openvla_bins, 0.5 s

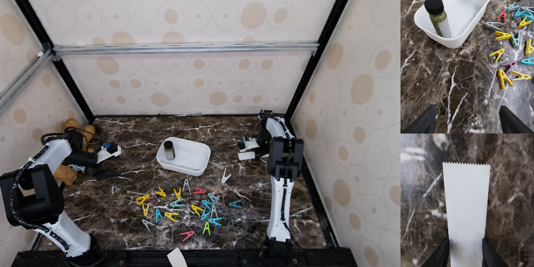R 279 101 1049, -13 65 75, -15 -76 63, 41. L -343 135 858, 68 32 66, 26 74 -62, 74. Camera 883, 0 -64 -77

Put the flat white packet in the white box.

120 98 89 128 144 149 103 169 160 117 120 107 137 186
